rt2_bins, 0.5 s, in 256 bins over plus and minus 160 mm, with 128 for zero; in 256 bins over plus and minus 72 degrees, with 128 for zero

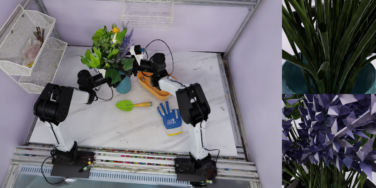R 418 93 272, 5 99 12, 100 -5 -3, 69. L 416 100 204, 48 -87 11, -88 -48 2, 79. Camera -116 -36 915, 49 2 -87, 7 -100 1

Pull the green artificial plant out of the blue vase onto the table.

0 128 127 128 128 128 128 211 128 128 128 128 128 128 81
